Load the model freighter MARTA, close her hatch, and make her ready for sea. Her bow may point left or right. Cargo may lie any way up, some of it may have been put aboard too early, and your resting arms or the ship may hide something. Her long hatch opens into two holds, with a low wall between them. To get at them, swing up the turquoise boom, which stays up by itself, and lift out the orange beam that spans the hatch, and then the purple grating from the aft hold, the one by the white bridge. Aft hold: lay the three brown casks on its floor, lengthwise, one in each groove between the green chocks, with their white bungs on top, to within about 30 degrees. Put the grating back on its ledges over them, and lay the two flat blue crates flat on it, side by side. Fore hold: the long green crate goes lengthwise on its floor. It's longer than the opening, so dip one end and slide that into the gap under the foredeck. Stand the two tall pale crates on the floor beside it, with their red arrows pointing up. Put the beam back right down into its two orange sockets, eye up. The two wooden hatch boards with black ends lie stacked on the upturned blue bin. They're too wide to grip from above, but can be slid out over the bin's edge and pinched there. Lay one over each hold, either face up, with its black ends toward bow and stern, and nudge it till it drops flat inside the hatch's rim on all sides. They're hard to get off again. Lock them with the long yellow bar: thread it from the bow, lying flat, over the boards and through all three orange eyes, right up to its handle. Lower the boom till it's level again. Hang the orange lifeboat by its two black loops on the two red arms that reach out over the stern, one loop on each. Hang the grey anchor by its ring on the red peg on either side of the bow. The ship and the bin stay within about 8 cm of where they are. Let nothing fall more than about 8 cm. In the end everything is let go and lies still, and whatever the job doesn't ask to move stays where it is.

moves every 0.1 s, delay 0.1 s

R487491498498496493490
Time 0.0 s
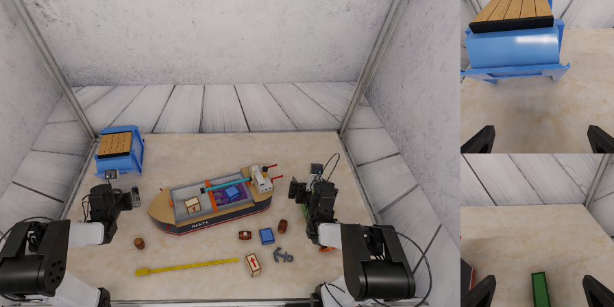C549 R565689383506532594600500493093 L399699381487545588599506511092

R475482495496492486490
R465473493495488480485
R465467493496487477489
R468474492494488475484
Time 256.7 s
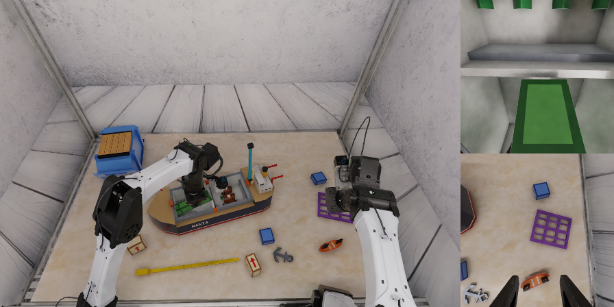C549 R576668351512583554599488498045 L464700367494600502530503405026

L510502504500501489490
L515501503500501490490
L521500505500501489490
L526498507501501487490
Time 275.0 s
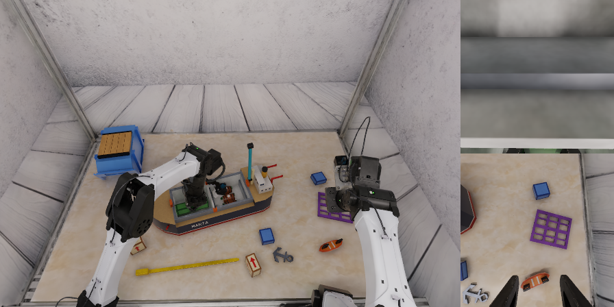C549 R576668351512583554599487498045 L462709368479598494529500404026

L502499499
L502499499
L502499499
L502499499
L502499500
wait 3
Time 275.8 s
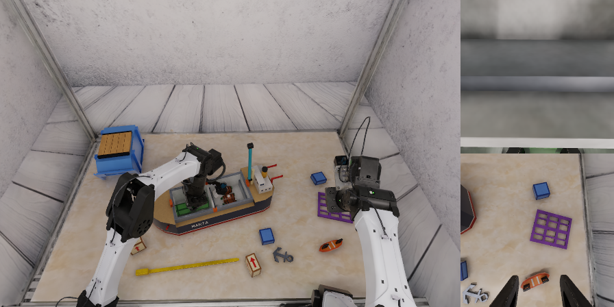C549 R576668351512583554599487498045 L462709367480598494529500404026

hold
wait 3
L498500500
L498500500500501500515
L498500500500500500515
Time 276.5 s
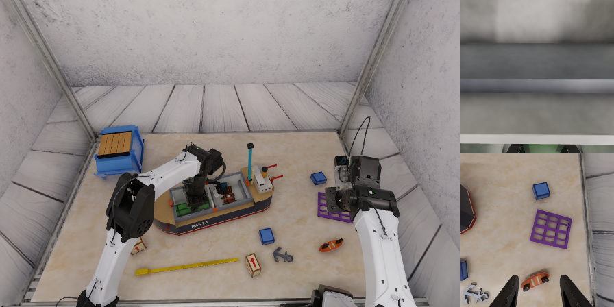C549 R576668351512583554599487498045 L463709367480598494529500404031

L498500500500500500510
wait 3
L499495499500501499500
L500489499500501497500
L500480499501501494500
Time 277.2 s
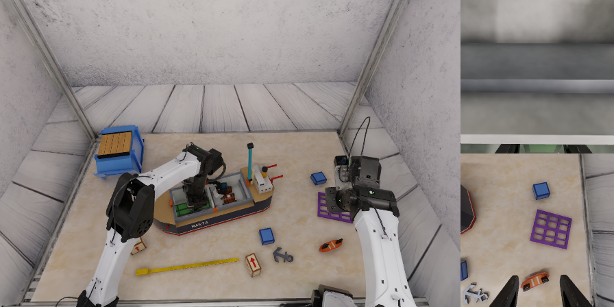C549 R576668351512583554599487498045 L463709367481598494529500404040

L501470499502501492500
L500457499504500489500
L499449500505499487500
L496451497505496488500
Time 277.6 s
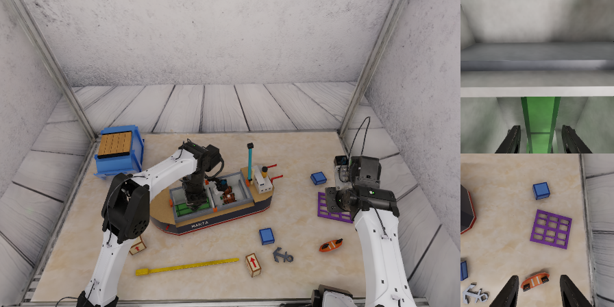C549 R576668351512583554599487498045 L464701368489599497529500404040

L493457495504493490500
L488467491504487494500
L483473488503480497500
L479478486504475498500
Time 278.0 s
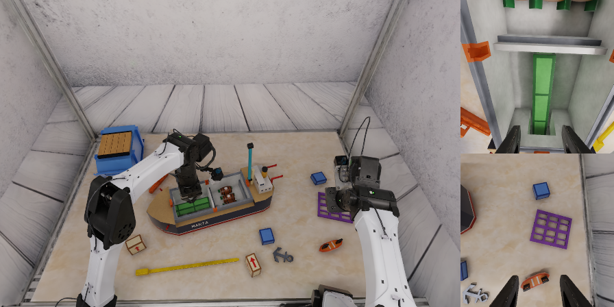C549 R576668351512583554599487498045 L461692366496600501537502407040

L478479487506471498500
R487497493498501501500 L478482488507471499500
R474494485496502502500 L480484492508472499500
R471492482496503503500 L484487497508476499500
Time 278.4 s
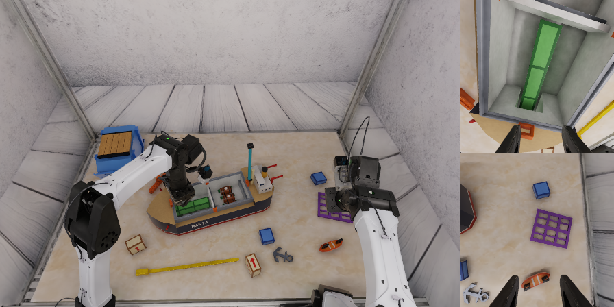C549 R573669350511585552599488499045 L455688361496600502558503419040

R471486477498504503500 L484490497508477499500
R473485474498506502500 L483491498508478499500
R469484471497505502500 L482491496508478500500
R480488478498505502500 L487490500508483500500
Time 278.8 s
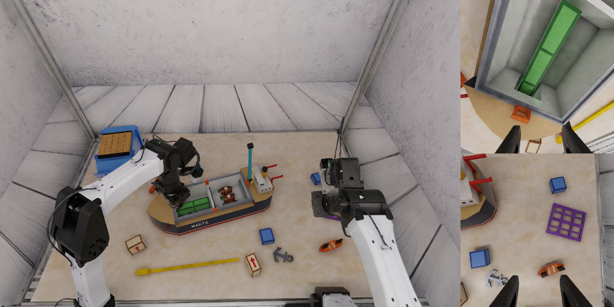C549 R561664343507585551600491502045 L451687357496600503573505432040

R482489479497506502500 L487491500508483500500
R478490480496505502500 L485493498508482500500
R468486479497502502500 L482493495508480500500
R465487485496501502500 L481492494508479500500
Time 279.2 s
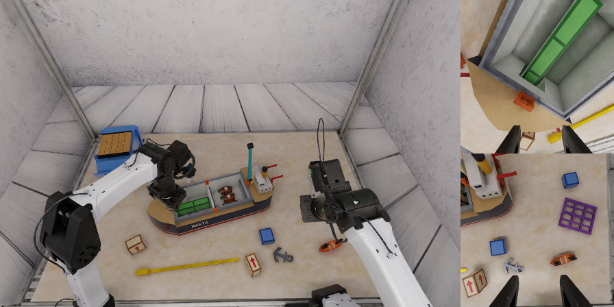C549 R551660338503586550600493505045 L447687355495600505582507443040

R466490489494502502500 L482491495509478499500
R466492495493502502500 L481492495509478499500
R466496503491501502500 L481493495509478500500
R466497509491501502500 L481493495509478500500
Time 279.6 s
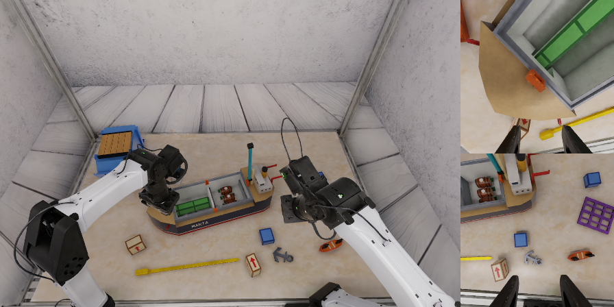C549 R537658337499590544599496510045 L443687351494600508591508459040

R466496513491500503500 L482494495509478500500
R462497513491498503500 L481494494509478500510
R460499513490497503500 L481494494509478500510
R459500512489496502500 L481494494509477500506
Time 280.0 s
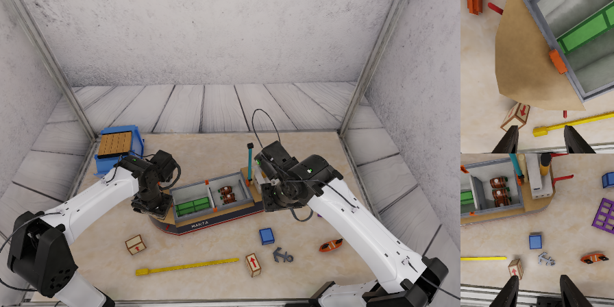C549 R525657343496593536599499512045 L438687346493599511597509477049

R472501506492497501500 L485494498508482500500
R473503506492497501505 L486495498508483500509
R472504508492496501505 L485496497508482500508
R463503514491494501500 L482497494508481500505
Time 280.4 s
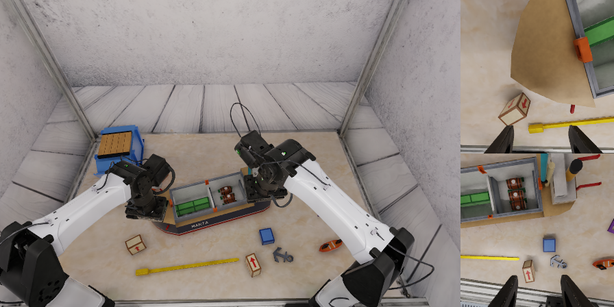C549 R515657348494595529599502516049 L435687344492599513599509492058

R472506509492495500500 L485496497508484500500
R478512511492495499500 L485497497508484500509
R483517514492495498500 L485499497508483500508
R480520523492494498500 L482501495509480500500
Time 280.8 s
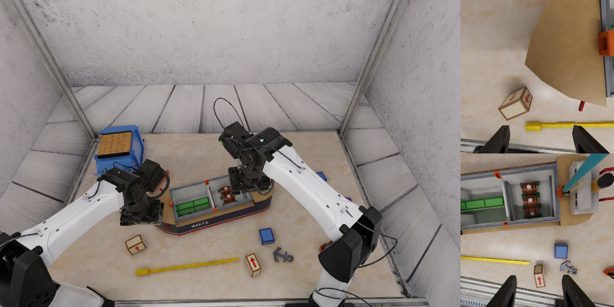C549 R506660354492597523598504520049 L432687340492599515600508506066

R485518517493495498500 L485499498508484500500
R490523518494496498505 L486501498509483500508
R493524519494497498505 L486503498509482500508
R491529525494496498500 L483507495509480500505
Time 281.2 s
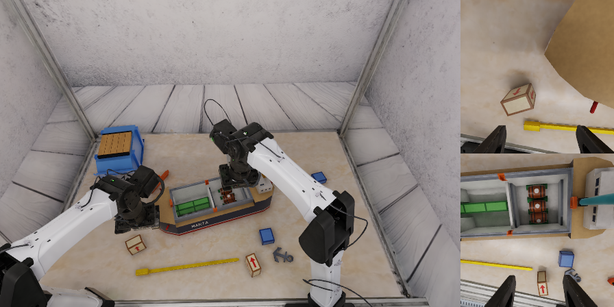C549 R501667360493598517597503523054 L429689337491598517598506521073

R493525520495497498500 L486503498508484500500
R494529516495497498500 L485505498508484500507
R494529514495497498500 L486507498508484500507
R494530515495497498500 L484510495508484500500
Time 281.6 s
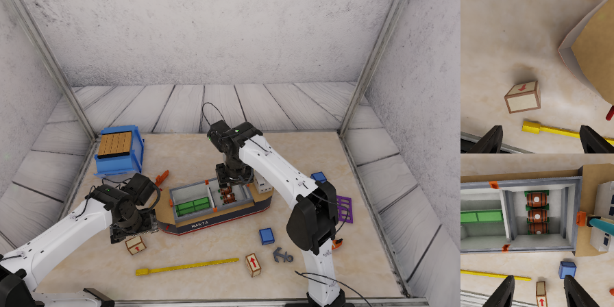C549 R499676367495599513597502524054 L426692334490598519594503534079

R495531515495497498500 L486508496507486501500
R496527511496497498500 L488505500507488501500
R497520508497497499500 L490503503507490501500
R497516507498498499500 L491502503507492501500
